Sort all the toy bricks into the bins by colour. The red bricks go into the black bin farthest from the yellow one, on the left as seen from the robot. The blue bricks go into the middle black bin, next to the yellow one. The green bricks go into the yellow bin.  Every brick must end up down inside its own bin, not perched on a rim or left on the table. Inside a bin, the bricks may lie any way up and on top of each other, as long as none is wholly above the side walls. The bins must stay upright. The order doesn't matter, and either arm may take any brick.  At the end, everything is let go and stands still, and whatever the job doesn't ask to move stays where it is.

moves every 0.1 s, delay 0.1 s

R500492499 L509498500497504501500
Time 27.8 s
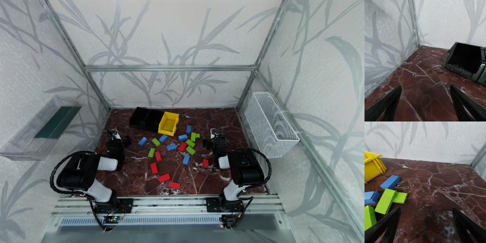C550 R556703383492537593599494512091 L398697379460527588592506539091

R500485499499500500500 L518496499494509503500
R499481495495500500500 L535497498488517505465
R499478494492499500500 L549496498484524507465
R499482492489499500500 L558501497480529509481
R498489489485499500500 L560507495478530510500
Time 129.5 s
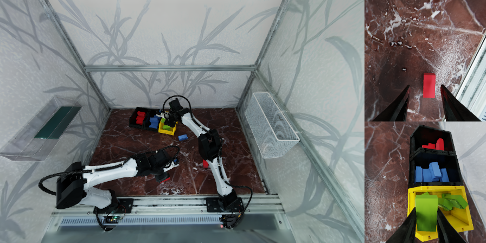C550 R476692406442575532524479595031 L482704318532593518537506407056

R500498499 L495505492497502501500
R500498499 L497502494
R500498499 L498500496
L498499497
L498498498
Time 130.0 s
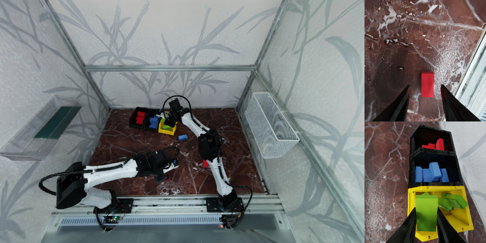C550 R476692406442575532524479595031 L481706317531594516535504406056

L498499499
L499499499
hold
hold
hold
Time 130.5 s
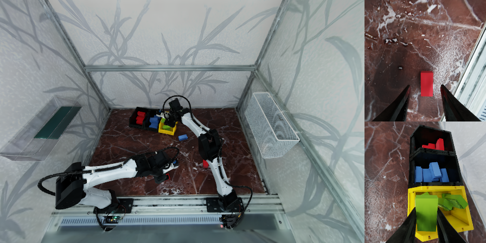C550 R476692406442575532524479595031 L481706316531594515535504406056

hold
hold
R500509500498500499490 L498508500499500503500
R500521500496500498490 L497517499497500506500
R501538499494500496490 L492532496494500511500
R501555498491500494490 L489545494491500516500
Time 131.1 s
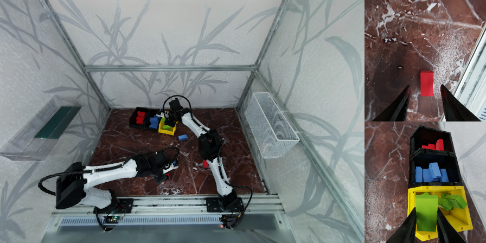C550 R476692406442575532524479595031 L480707316530594514535503406056

R502560498490500494490 L488542494492500515500
R503564497489500493490 L489533494494500512500
R503555497491500494490 L492523496496500508500
R502544497493500495490 L493520497496500507500
R502537497494500496514 L493518498497500506460
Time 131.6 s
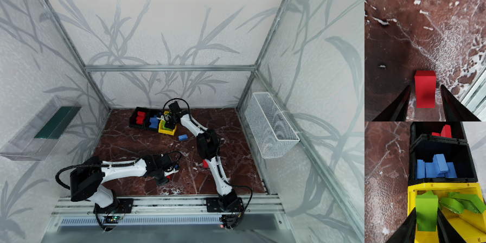C550 R476700406444578528524483596031 L477718314516598507534501406056

R502537497494500496513 L494516498497499506460
R502537498494500496512 L495512499498499504472
R502537497494500496500 L496511499498499504480
R502520499497500497500 L497493500499498502480
R501503500500500499500 L498476501500497500480
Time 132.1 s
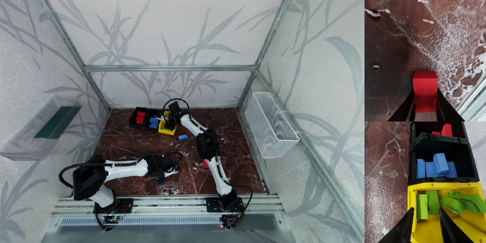C550 R476701405444578528524483596043 L476720313514599505534500406031

R502481499503499500500 L493461512501488497490
R503459498507498501500 L492449524503479493490
R513446495510496498515 L481449547503462490490
R523440493512494494515 L469457564502448490490
R538466486511487483509 L462469577500439489490
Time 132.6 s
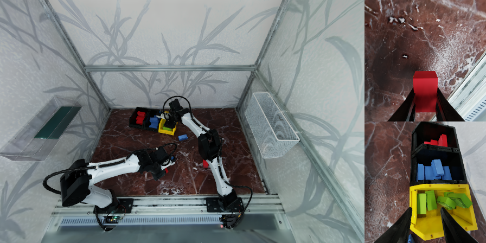C550 R477690404443576531522479595053 L473705321520597512554499416031

R551498481508482473500 L463475581501437487490
R565531474503475463500 L465482585502437485490
R573552467499469456500 L467489590502437484490
R566557468495473461500 L466491593503439483490
R557552471493478469500 L464489593505440482490
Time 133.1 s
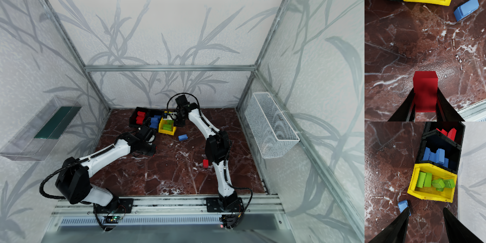C550 R495685398459587528491465593058 L459698351519594528597487479031

R536550480492486480500 L462483592508442481490
R520552488491491487500 L461481593510444480490
R510541493493495492500 L459484593510448480490
R506533496494497494500 L457488592509451481490
R506531496494498494500 L456492591509455482490
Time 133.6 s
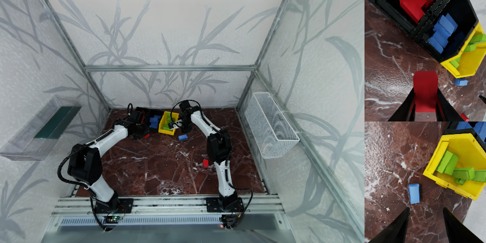C550 R505696393472594519473473592058 L445693384514588545583465543031

R506531496494498494500 L456493590509458483490
R506531496494498495500 L457498582506464486490
R506530496493498495500 L458503574503469489490
R505528495494499495500 L463507564502476492490
R505519496495500496500 L467511554500481495490
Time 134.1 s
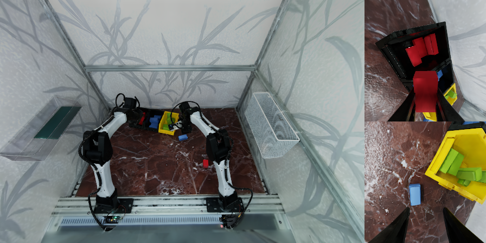C550 R506700393474595516471476593058 L431691418507582557548448570031

R504507497498500498500 L480509538501489497490
R502498499 L491505527502494499490
R501497499 L494505513501496500490
R501497499 L495505510501497500490
R500497499 L494508508
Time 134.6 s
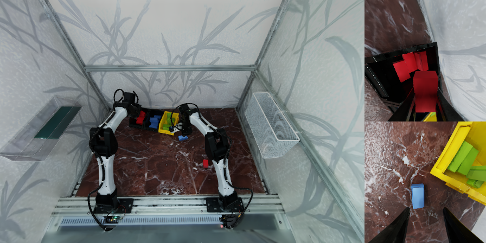C550 R507704392476596514470479593058 L427690430505580560539444573031

R500496499 L494509507
R499496500 L494509507
R499496500 L494509507
R499496500 L494508507
R499496501 L495505505
R499496500 L495501504
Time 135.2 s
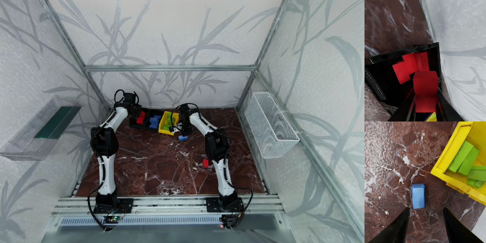C550 R507704392476596513470480593058 L427692430505581559538444574031

R499496500 L496497503
R499496501 L496496503
R499497500 L497497502
R499497500 L498498502
R499497500
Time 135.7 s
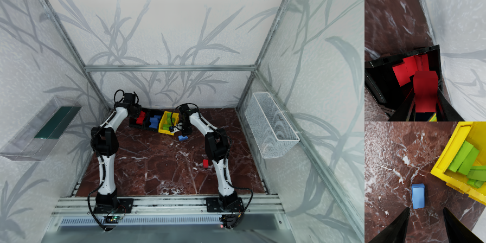C550 R507704392476596513470480593058 L426693431503580559537444574031

R500497500
R500497500
R500498500
hold
hold
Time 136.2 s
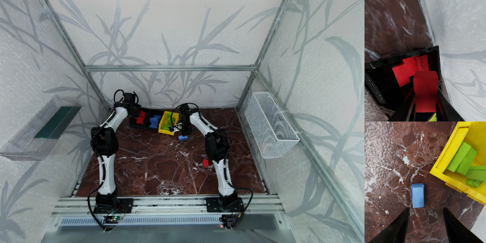C550 R507704392476596514470479593058 L425692432503580560537444574031

hold
R500509499498500499500 L501512500498500500490
R500519499496500498500 L501524500495500500490
R502533496493500497500 L501543498492500501490
R503547494490500495500 L501559495488500501490
R503552493489500495500 L500555493489500501490
R504552492488500494500 L500545492490500501490
R503541493491500495460 L501526493494500500514
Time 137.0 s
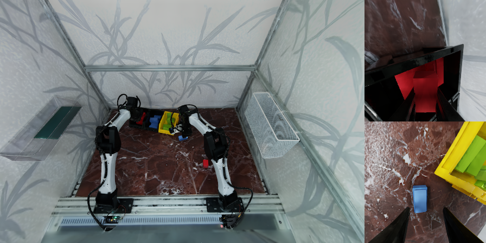C550 R507708391478597511470483594058 L425705432502585553538450578031

R502531495493500497460 L501513494496500500513
R502524496495500497469 L501507495498500500511
R502522497495500498490 L500506495
R503506495495501497500 L501484497502500500500
R503491493495501497500 L501462499506501500500
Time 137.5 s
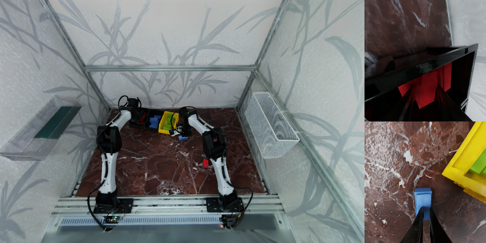C550 R507713390480598506469487594008 L425709432502586551538452579043

R495462494500502499500 L500440498509502500500
R486438497505504501500 L500419498513503501500
R469425501513507505500 L492424481509508506500
R452417504518508509500 L484439463503513511500
R433420512525511517500 L476462441497520518500
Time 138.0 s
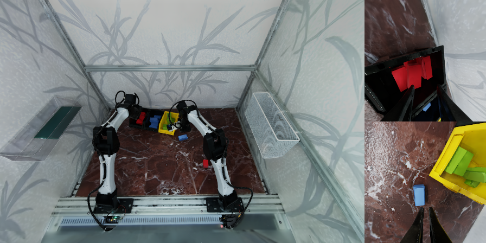C550 R502696391477596514473480594008 L425694431503581559541445573043

R422427522528514523500 L472482428493525522500
R421449525526517527500 L470494415489532526500
R422461528523518530500 L471495409488537528500
R424487532518518530500 L472494406487539527500
R425507536514518529500 L473494405487540526500
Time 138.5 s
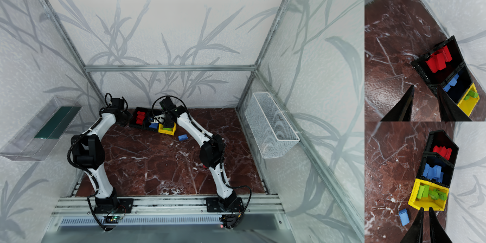C550 R473675393458580543493450586008 L412688403498586551573467559043

R430511544513516528500 L473493405488537523500
R435519549511514526500 L473492403489535521500
R456528553509512520500 L474491404491527517500
R474526555508511516500 L476491407493521514500
R488521543506509511500 L484511432490513508500
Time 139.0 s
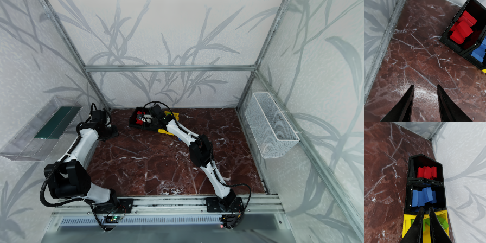C550 R452681402447564556516443581008 L399683371491589545594493533043

R496518532504507507500 L490531456485507502500
R500513522503505505500 L498535477486504499500
R497508515503503504500 L502529484488503498500
R494508512503502503500 L505515486493503498500
R494510511502502503500 L505507489496502498500
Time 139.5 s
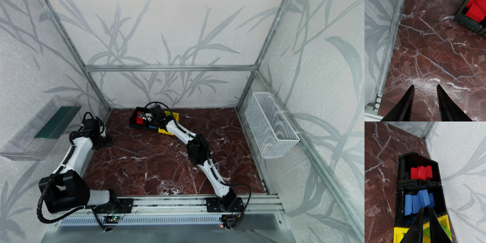C550 R451686411446559560524442578008 L392687356488592537597502526043

R495510511502502502500 L505507489496502498500
R494510510502502502500 L505507489497501498500
R496510509502502502500 L505507489497501498500
R498507506 L504504491
R499500504 L502499496
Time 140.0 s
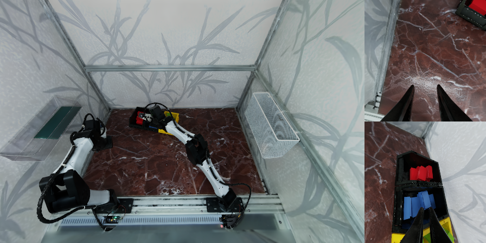C550 R449689412446558561526442577008 L393690354489594533597502524043

R500498502 L501496499
L500498500
hold
R501502499
R501502499
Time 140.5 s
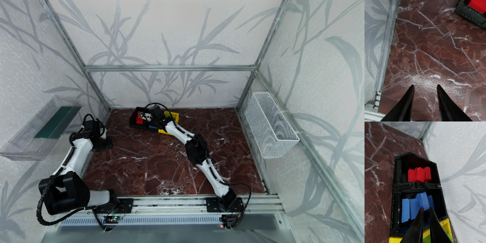C550 R449688413446556563527441576008 L393689353490594534597502524043

R501502499
R501502499
R501502499
R501502499
R501502499
R501502499
R501502499
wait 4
R509484501500502503500 L512501507501508502500
R517468501500505506500 L524502513502516503500
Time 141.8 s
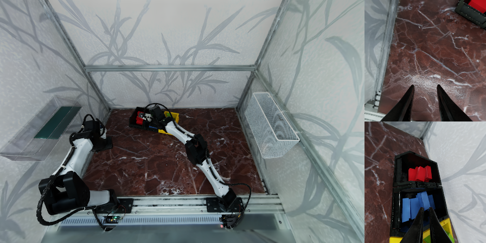C550 R449689413446557562527442577008 L393689353490594534597502524043

R533464499498508508500 L551504522503529505510
R544453497497511511500 L572506529504539506510
R559453491494515512500 L586505535505545507506
R568459488491518512500 L588504537506546508500
R578475481485521510500 L588503537507544508500
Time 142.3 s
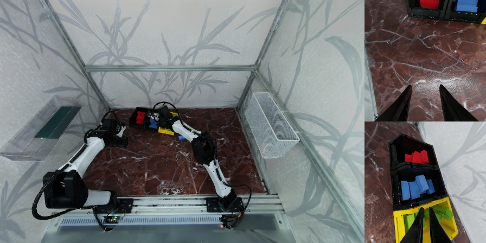C550 R464690411453563562537450579008 L413691359499592539599506487052

R583488477481523508500 L589498539510543507500
R584494474478525508500 L590498538511541506500
R583496473478527508500 L590501536510539506500
R581494473479529509500 L591504534509536506500
R581493472480530510500 L592505532509535506500
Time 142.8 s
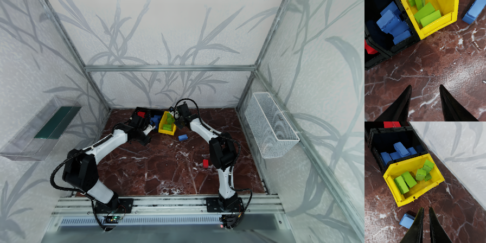C550 R503687404470575559568473568008 L451695371516591539572516433053

R581492473482531510500 L590507529508532506500
R580492473483531510500 L589509527507529506500
R579490473485531509500 L583513522504525506500
R578489473487531509500 L577518517501522506500
R576487474490530508500 L567519513500518506500
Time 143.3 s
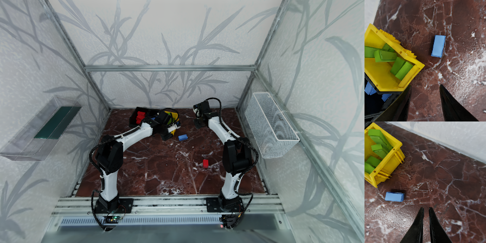C550 R538686398487585552593492536008 L486699383527589538539526412053

R574486475492528508500 L561519512501514504500
R554496485494520505500 L539513509502508502500
R535508495495513503500 L521507507502504501500
R513508498496505502500 L506504503
R499507499497501501500 L505502503
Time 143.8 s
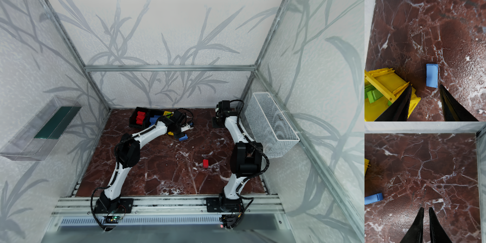C550 R565685394499588548600499503008 L504703389531588537526529408053

R497505499 L504505502
R496502499 L503507501
R497502498 L503507500
R496501499 L503507500
R497501499 L502505499
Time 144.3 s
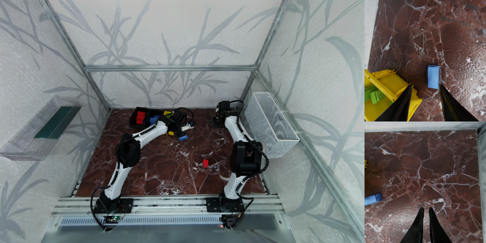C550 R566686394499588547600500502008 L505703389532587537526530408053

R497501499 L501503499
R497500500
R498498501
R498497501
R499497501
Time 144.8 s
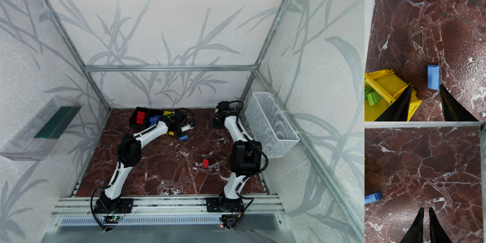C550 R565687393499589545600500503008 L505704390530588537526530408053

R499497501
R500497502
R500497501
R500498501
hold
hold
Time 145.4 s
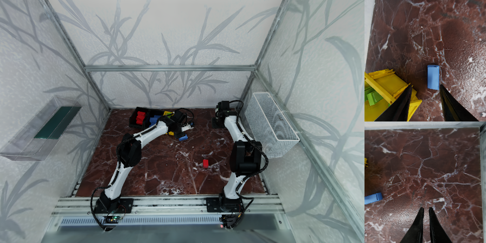C550 R565687393499589546600500503008 L505704390530588537526530408053

L500509499499500501500
L500518499497500502500
L498532497495500504500
L497545496493500506500
L497542496494500505500
L497534496495500504500
L498517497497500502500
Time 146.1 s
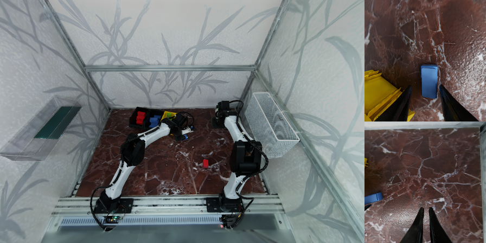C550 R565687393499589546600500503008 L504715389526591531524525406053

L499507499
L499506499
L500506499
L500506499
L500506499
L499505499
L500505499
L500504499
L500503499
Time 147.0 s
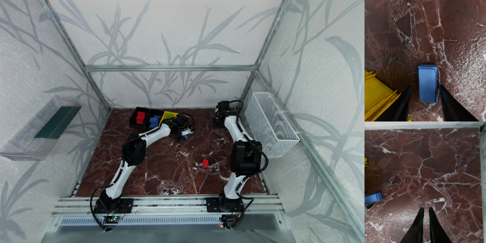C550 R565687393499589546600500503008 L503717388525592530524525406053

hold
hold
hold
L500499500501500500460
L500499500501500500460
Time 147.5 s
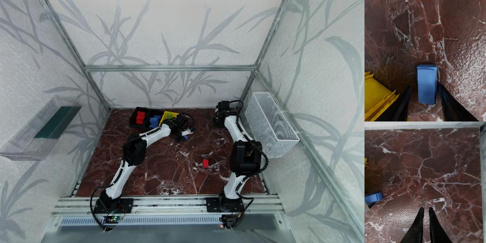C550 R565687393499589546600500503008 L503718388524592530524524406053

L500499500501500500475
L500499500501500500478
L500499500501500500478
L500499501501500500478
hold
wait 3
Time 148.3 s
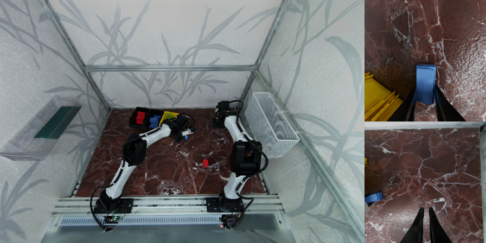C550 R565687393499589546600500503008 L504718388524592530524524406032

hold
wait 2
L496481496499500500490
L493463492498501501490
L484432494500503500490
L477401498503504497490
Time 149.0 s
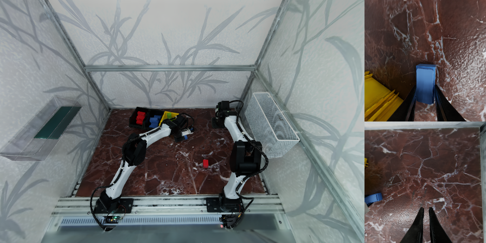C550 R565687393499589546600500503008 L503717387523593528523523405032

L463394503506507495490
L448402506507508494490
L431428514510510495490
L424452520512511496490
L421478524512512498490
